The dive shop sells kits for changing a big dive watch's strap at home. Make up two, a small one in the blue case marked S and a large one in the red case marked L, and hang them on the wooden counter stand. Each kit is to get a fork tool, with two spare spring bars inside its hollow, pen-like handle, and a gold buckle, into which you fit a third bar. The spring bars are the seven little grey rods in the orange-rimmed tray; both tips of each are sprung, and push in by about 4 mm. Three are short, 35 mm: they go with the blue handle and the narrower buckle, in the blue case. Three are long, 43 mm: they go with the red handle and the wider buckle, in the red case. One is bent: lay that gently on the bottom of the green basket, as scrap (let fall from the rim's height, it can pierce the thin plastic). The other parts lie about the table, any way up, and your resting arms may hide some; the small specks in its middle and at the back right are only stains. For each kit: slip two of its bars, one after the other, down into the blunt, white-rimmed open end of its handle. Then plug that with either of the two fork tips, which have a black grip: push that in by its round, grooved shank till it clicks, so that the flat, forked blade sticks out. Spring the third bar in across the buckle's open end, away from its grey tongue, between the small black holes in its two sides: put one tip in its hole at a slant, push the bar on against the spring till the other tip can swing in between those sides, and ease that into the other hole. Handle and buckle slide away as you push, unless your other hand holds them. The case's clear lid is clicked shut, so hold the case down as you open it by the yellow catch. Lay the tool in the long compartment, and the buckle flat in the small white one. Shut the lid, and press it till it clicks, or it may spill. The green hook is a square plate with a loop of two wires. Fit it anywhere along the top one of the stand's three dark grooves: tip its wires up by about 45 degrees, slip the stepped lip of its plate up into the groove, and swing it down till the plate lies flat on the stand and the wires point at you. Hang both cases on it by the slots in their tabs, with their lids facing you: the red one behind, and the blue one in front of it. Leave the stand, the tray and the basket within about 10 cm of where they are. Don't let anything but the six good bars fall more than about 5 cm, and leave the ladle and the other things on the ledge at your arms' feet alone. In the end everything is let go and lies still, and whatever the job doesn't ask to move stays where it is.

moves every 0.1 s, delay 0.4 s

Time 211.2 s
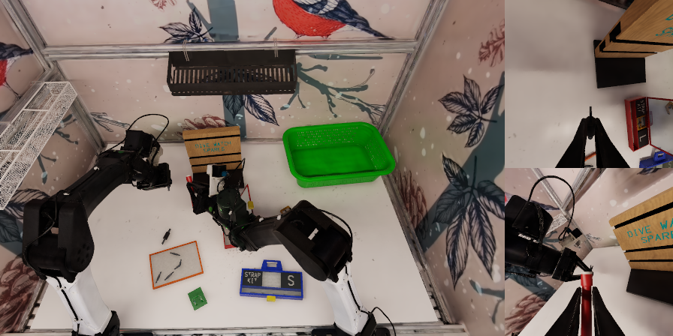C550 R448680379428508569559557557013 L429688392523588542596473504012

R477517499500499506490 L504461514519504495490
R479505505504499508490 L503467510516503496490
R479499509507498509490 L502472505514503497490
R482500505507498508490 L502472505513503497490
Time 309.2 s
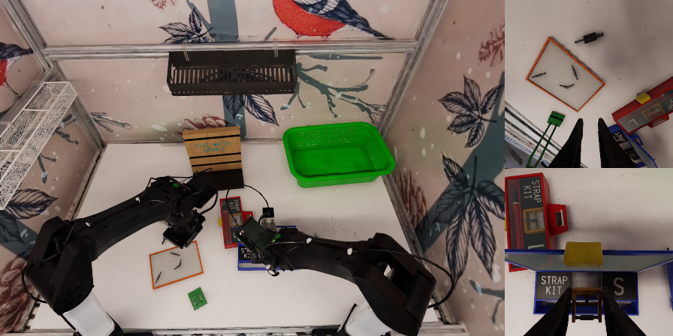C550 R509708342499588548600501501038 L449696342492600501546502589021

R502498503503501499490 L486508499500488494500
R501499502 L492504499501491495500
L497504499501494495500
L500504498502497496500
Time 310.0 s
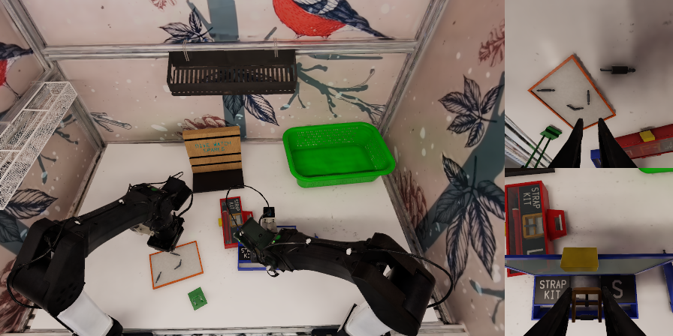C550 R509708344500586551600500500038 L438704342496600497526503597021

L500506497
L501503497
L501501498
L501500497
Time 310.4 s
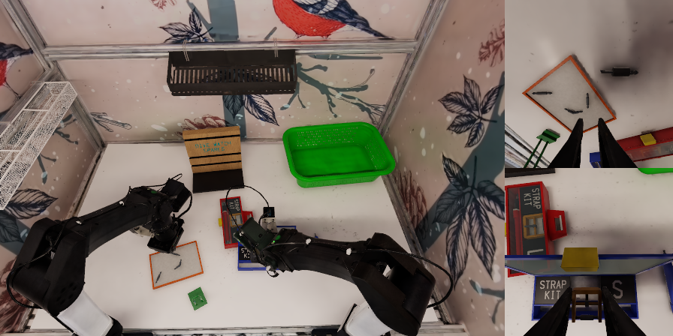C550 R509708344500586551600500500038 L437707342497600498525502597021

L500500496
L500500495
L500499496
L500498498
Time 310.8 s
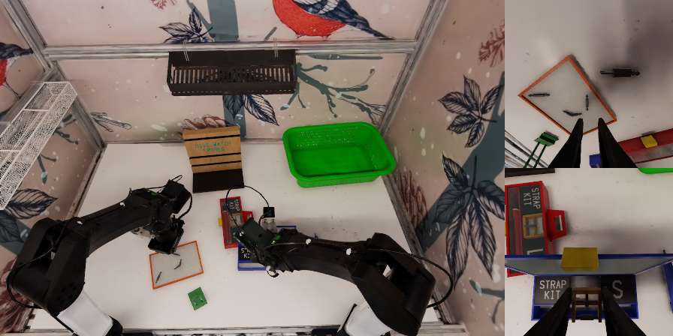C550 R509708344500586551600500500038 L438707343498600499525501597021

L501497500
L500497500
L500499500
hold
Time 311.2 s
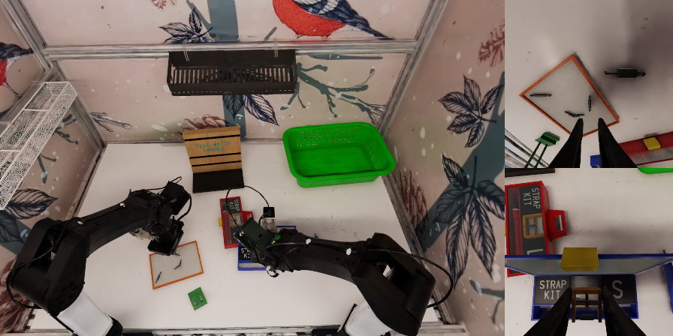C550 R509708344500586551600500500038 L437708341499600498524502597021

hold
hold
R498505503 L499507500
R497509505 L498513501
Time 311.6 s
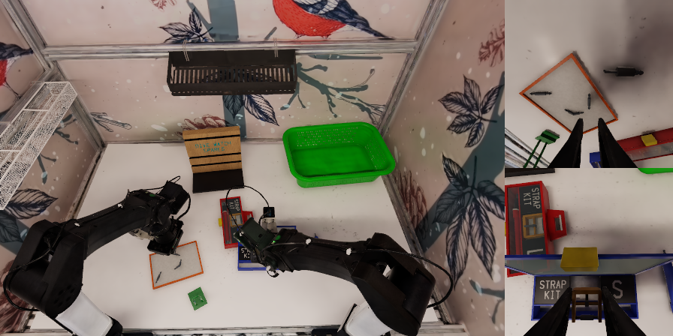C550 R509708344500586551600500500038 L438707341500600499524501597021

R497512507 L498517501
R498512505 L499513502
R500513503 L500513502
R500512502 L500514502
R501513502 L499516500
R501511502 L499514500
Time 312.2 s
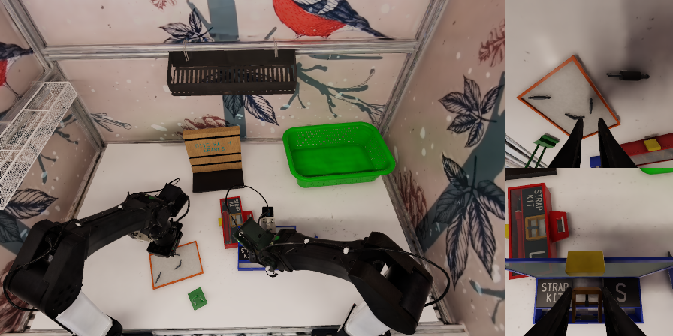C550 R508709345499586552600501500038 L437710341500600500523500597021

R501508502 L500514500
R501506502 L500514500
R501506501 L500516499
R501507500 L500513499
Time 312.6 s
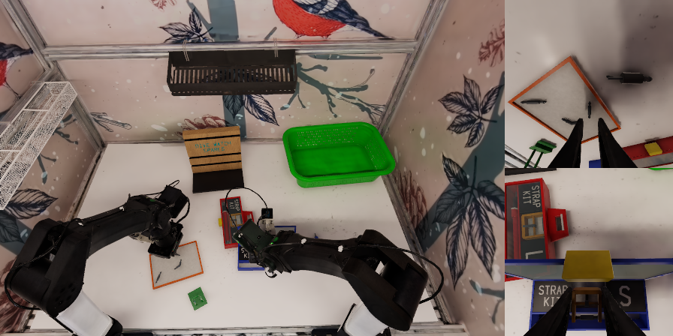C550 R508711345499586552600501500038 L437712341501600500523500597021

R502506500 L500510500
R501503501 L500508500
R501501501 L500507499
L499507498497501501500
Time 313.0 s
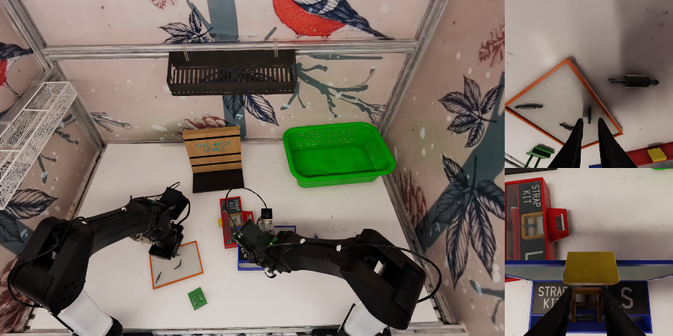C550 R507712345499586552600501501038 L437714342501600500523500597021

L499507498497501501500
L499506499
L500503500
hold
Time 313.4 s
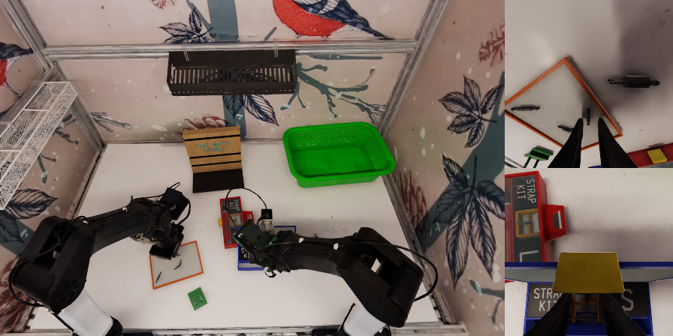C550 R508713345499586551600500501038 L437715342501600500523499597021

hold
hold
L501499501500500500479
L501499501501500500479
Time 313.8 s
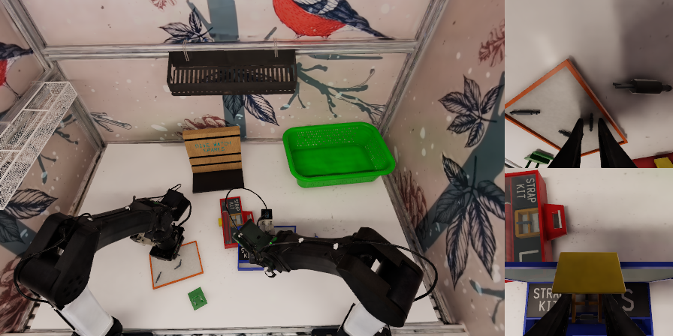C550 R508713345499586551600500501038 L437717341500600498523502597021

L501499501501500500492
hold
hold
hold
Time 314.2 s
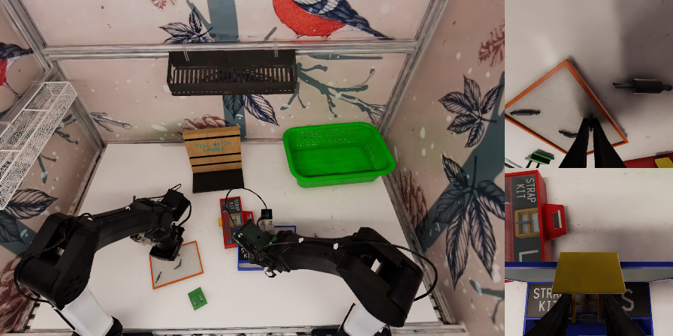C550 R508713345499586551600500501038 L437717341500600498523502597004

L500494500
R501500501 L500490500
L500487500
R501499501 L501485501
L501482502
R500499501 L501481502
L500481502
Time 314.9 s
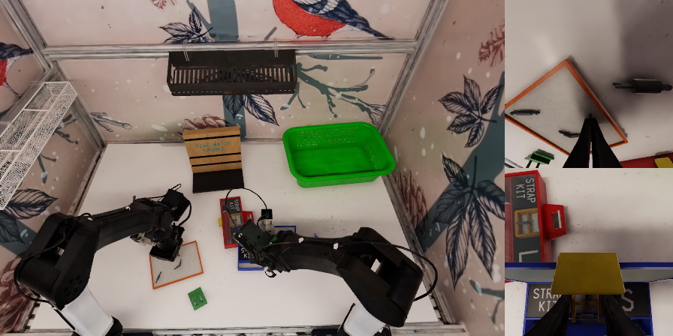C550 R508713345500586551600500500038 L436716341500600497523503597004

L500483501
L500486501
L500489501
L501490502
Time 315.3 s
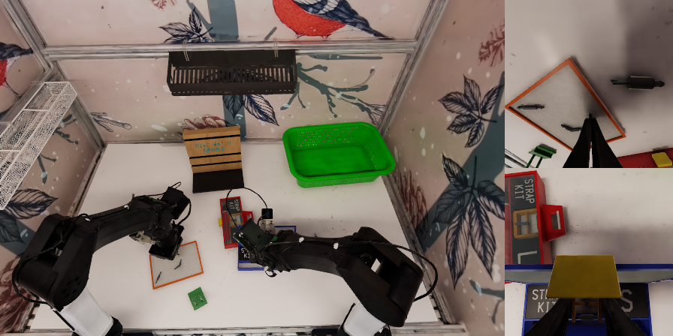C550 R508713346500586551600500500038 L437714341500600497523503597004

L501490502
L501490503
L501492502
L500495501
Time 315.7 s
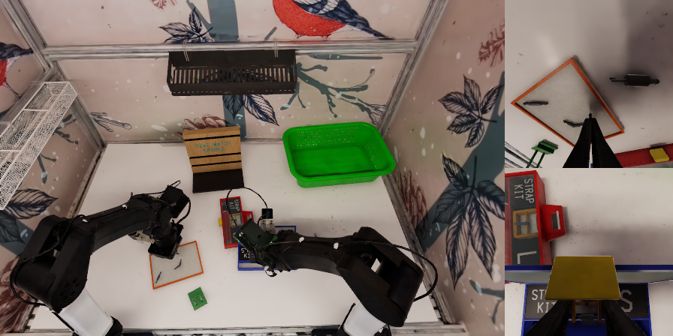C550 R508713346500586551600500501038 L436713341499600497523503597004

hold
hold
hold
hold
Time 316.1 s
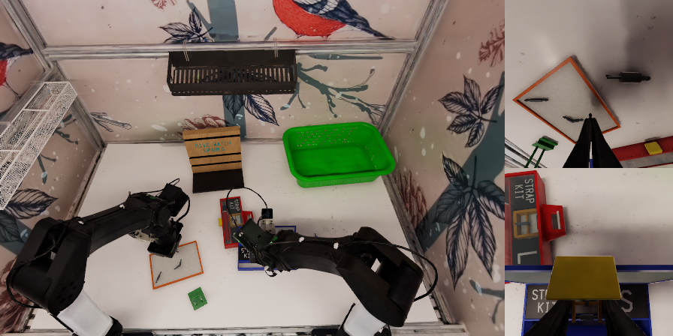C550 R508713346500586551600500501038 L437710342500600499523501597004

R500499500500499500514
R500499500500499500513
R500499500500499500512
hold
hold
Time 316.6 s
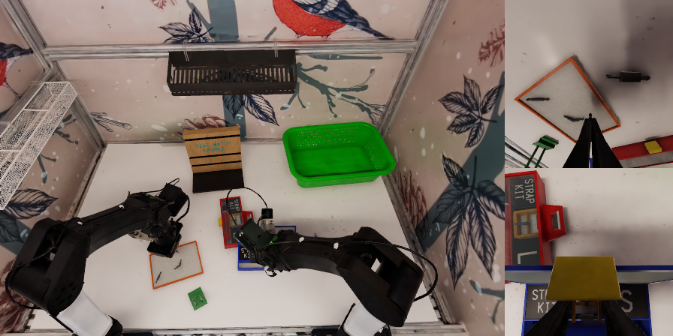C550 R508713346500586551600500501038 L437710341500600498523501597004

hold
R499478501501500502500
R498457503502500503500
R508448493497499501496
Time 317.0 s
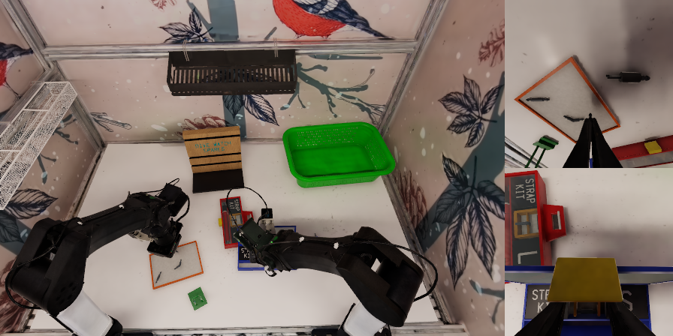C550 R508713346499586551600500502049 L437710342500600499523501597004

R519451482492497498500
R535470471485495492491
R544485466480494489493
R543491468479493489500
R544494472478493491493
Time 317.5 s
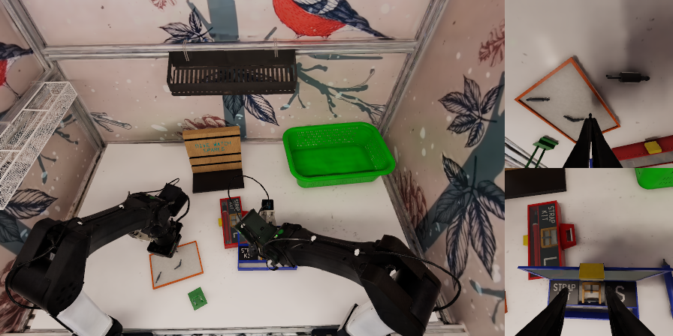C550 R507697347493584553600507502046 L437710342500600499523501597004

R544495475478493492493
R542498479478493493500
R540506481478493495500
R539513484478493497500
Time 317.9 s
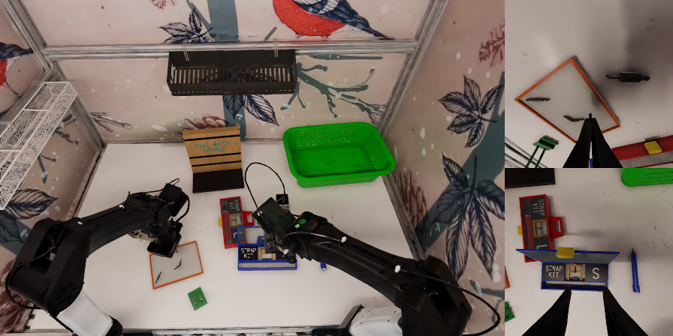C550 R520691340498592540600501505037 L437710342500600499523501597004

R540519486477494498500
R526516487482493499500
R520523488483493500500
R516525489485494501500
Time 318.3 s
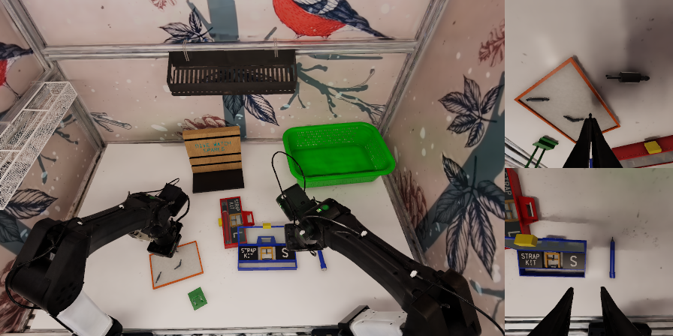C550 R535691338501597523600497505033 L437710342500600499523501597004

R518529490484496501500
R517529491486497501500
R511524492488497502500
R505521492491497502500
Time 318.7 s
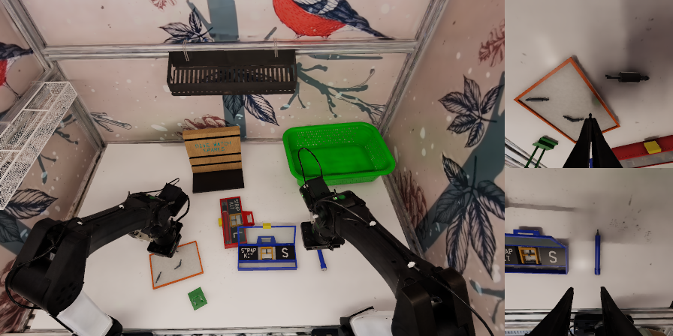C550 R544695338501599511600498507033 L437710342500600499523501597004

R501520491493497501500
R499520490494497501500
R499519490494498500500
R499518491494499500500
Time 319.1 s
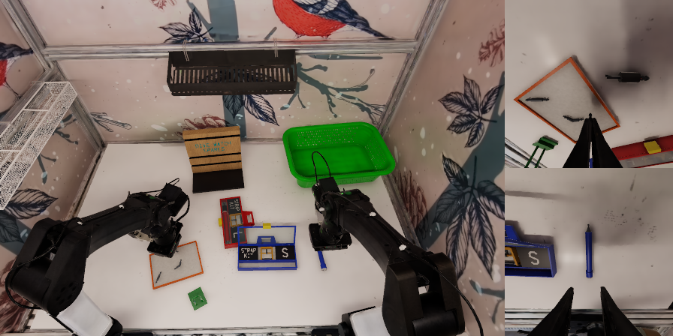C550 R550701338501600503600499507033 L437710342500600499523501597004

R499517491494500500500
R499515490494500500500
R499514490494500500500
R499513490494500500500
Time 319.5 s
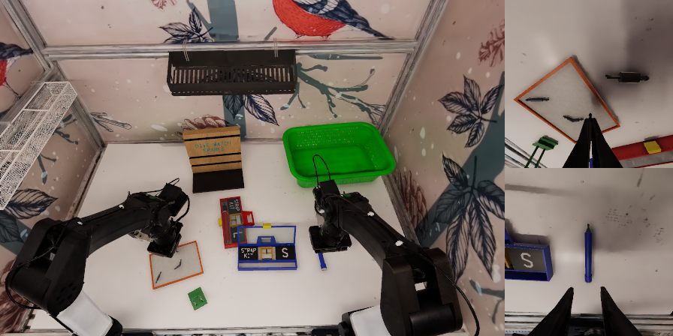C550 R550705338500600503600499509033 L437710342500600499523501597004

R499511489493500500500
R500510489493500500500
R500509488493500500500
R500509488493500500500
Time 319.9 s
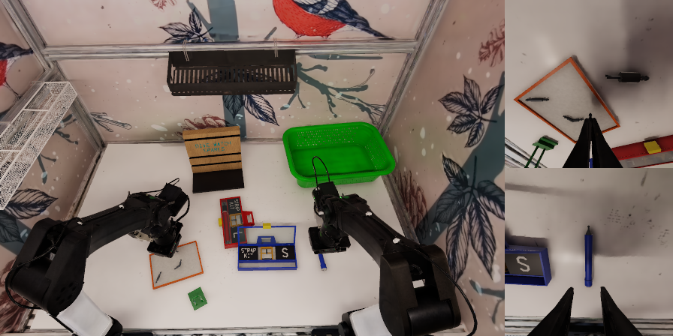C550 R550707338500600503600499509033 L437710342500600499523501597004

R499508488493500500500
R500507489494500500500
R500504491496500500500
R500502493
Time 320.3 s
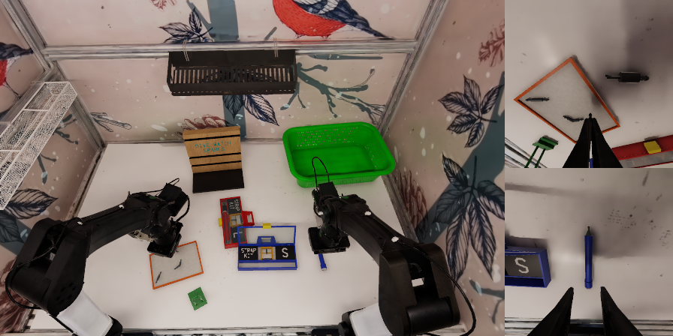C550 R549707338500600503600499509033 L437710342500600499523501597004

R500501496
hold
hold
hold
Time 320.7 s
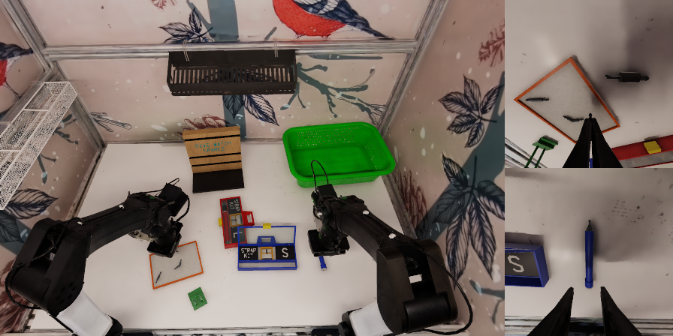C550 R549709336500600499600500509033 L437710342500600499523501597004

hold
R501507501
R502514501
R502518501
R501517504
R501513508
R500511509
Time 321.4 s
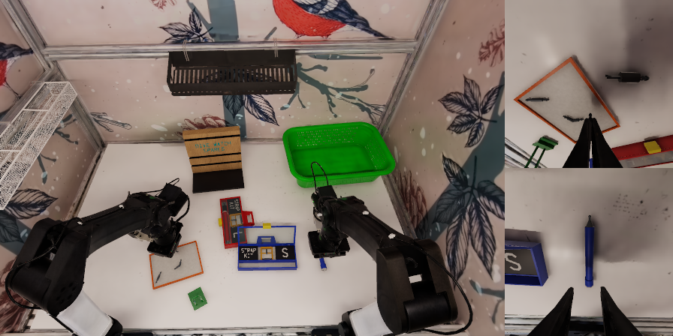C550 R550711335501600497600500509033 L437710342500600499523501597004

R500509508
R500509506
R500509506
R500509505
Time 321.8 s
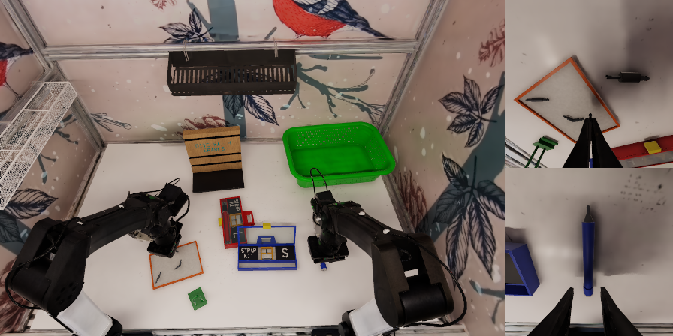C550 R550716334501600495600500509033 L437710342500600499523501597004

R500507505
R500504505
R500502505
R501501505
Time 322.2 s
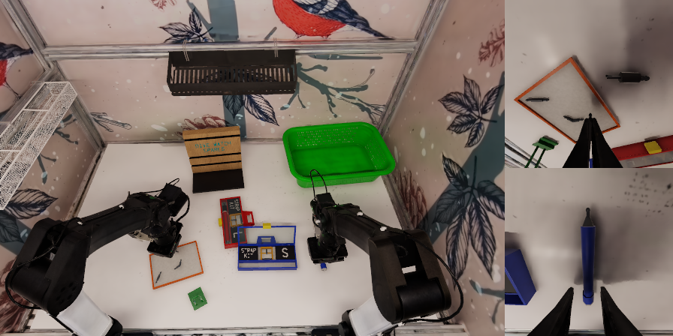C550 R550718334501600496600500509033 L437710342500600499523501597004

R501501504
R501501503
R500501503
R500501502
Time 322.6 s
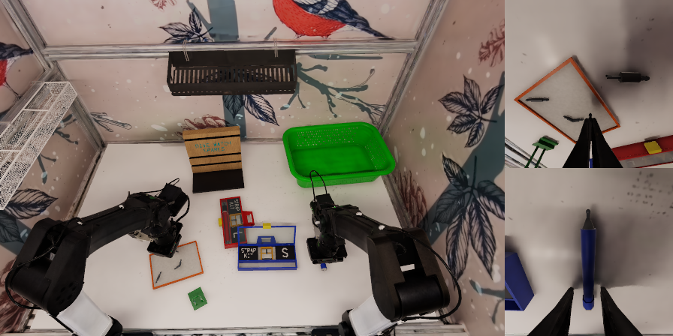C550 R550719335501600497600500509033 L437710342500600499523501597004

hold
hold
hold
hold
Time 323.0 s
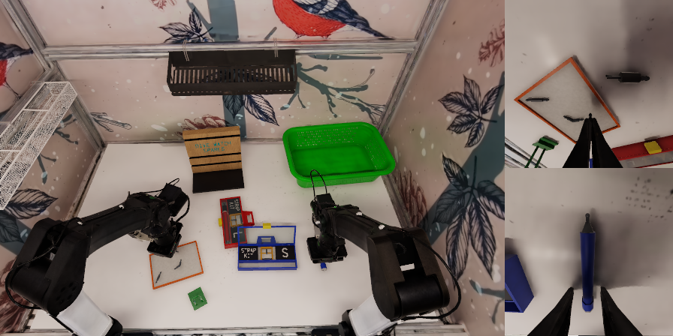C550 R550719336500600497600500509033 L437710342500600499523501597004

hold
R500500499499500500467
R500500499499500500467
R500500500499501500487
R500500500500500500489
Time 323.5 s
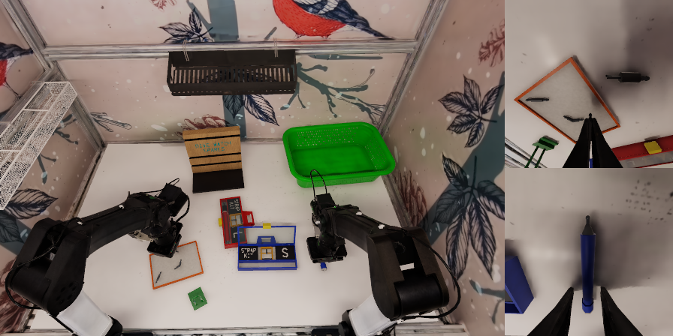C550 R550719336500600498600500509033 L437710342500600499523501597004

R500500500500500500489
R500500500500500500489
R500486501499501500490 L513492505506504503497
R500473502 L525484509513508505497
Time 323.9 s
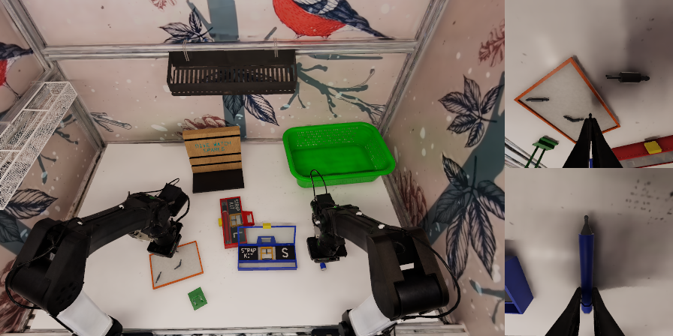C550 R550719336500600498600500509012 L437710342500600499523501597004

R497463508496507505490 L535476514519512507497
R494458513495513510490 L539470520523512506497
R492460513492518513490 L537466527525510506497
R490465508488520514490 L537465528526510507497
R488470504485520515490 L536464527527510507497
R486471504485520516490 L537463527527510507497
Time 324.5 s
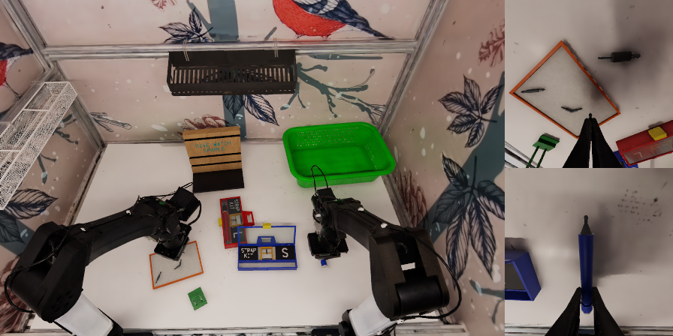C550 R550712339497600496600503505012 L445706341495599511536492593004

R486471504486521516490 L536463527527510507497
R485472505486521516490 L537462528527510507497
R488478501489516512490 L527472524521507506497
R487479502489515512490 L528474524520508507497
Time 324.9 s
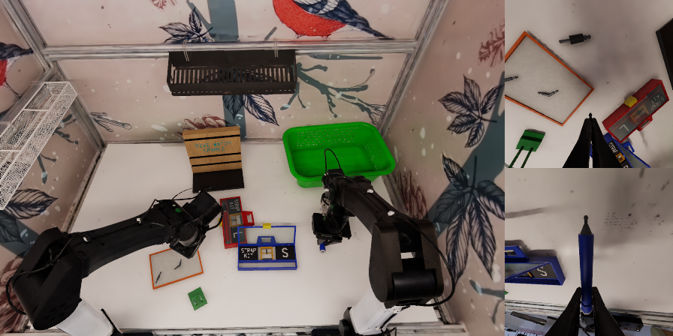C550 R548703344482598487598516484013 L457698345491594533550476583004

R487479503489516513490 L530474524521509508497
R489481504491514511490 L527478520517508506497
R489481506491515512490 L532474521519509506497
R487479506490517513490 L534471523521510507497
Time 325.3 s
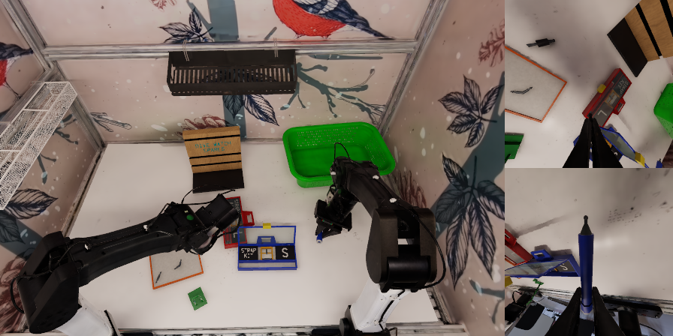C550 R546698346468593481591524466013 L465689349490585552559463572004

R489482506491514511490 L530476520519509506497
R488482507491515512490 L534473520520510506497
R487481507489516514490 L536470521522510507497
R488483506491514512490 L532475519519508505497
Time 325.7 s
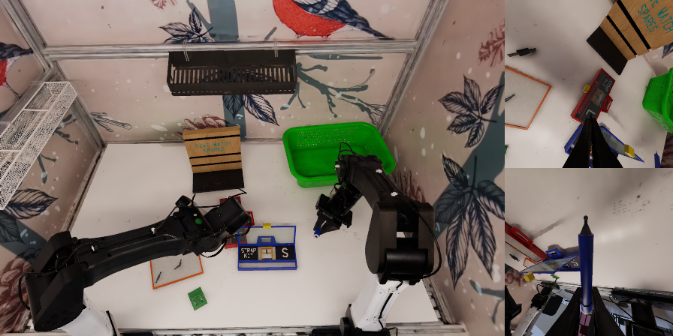C550 R544694349457588479583529452013 L473684353491576565568457560004

R488482508491515513490 L537472519521509505497
R487481508490517514490 L538468521523510506497
R489482507492514512490 L533473518519508504497
R488483509490516513490 L537470519521509504497
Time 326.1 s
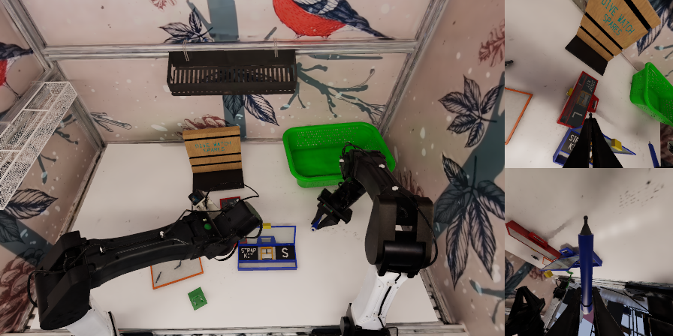C550 R542692352445581479572532438013 L481679355495565576576454545004

R487482510489517514490 L541466519523510505497
R486481514488520516490 L548464520526512506497
R486480515487522517490 L552464520527513506497
R486480516487522518490 L552463520528514506497
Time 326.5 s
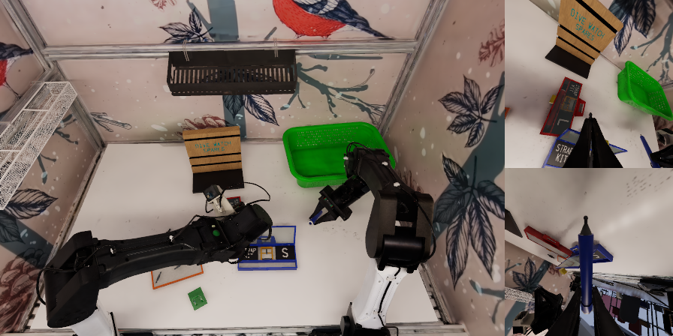C550 R540689354436574481560533427013 L488675358499553585583453530004

R485480517488522518490 L551462519529514505497
R486481519488523518490 L552462517529514504497
R486483518488523519490 L552464515529514504497
R489486513490517515490 L541469510522511502497
